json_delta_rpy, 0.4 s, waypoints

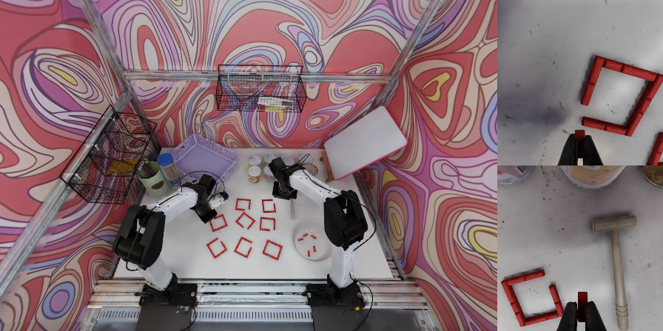R 383 -149 75, 23 -10 -97, -22 -97 4, 6. L 293 190 43, 8 -7 -99, -77 -64 -1, 6. Camera -101 17 896, 63 0 -78, 0 -100 1

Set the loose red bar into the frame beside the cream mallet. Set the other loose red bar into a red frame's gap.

{"right": {"position": {"x": 5.4, "y": 25.9, "z": -17.6}, "rotation": {"roll": 1.5, "pitch": -0.8, "yaw": 9.3}, "grip": 0.00}, "left": {"position": {"x": 3.7, "y": -5.3, "z": -1.3}, "rotation": {"roll": -0.7, "pitch": 0.2, "yaw": -10.2}, "grip": 0.00}}
